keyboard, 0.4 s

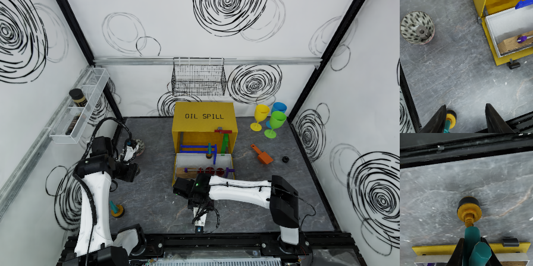R 14 810 254, 0 100 7, -100 0 8, 21. L -269 670 355, 15 88 44, 95 0 -32, 47. Camera 901, 1 77 64, 100 -1 0

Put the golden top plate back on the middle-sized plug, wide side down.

R> f4 w1 x12 L> x1
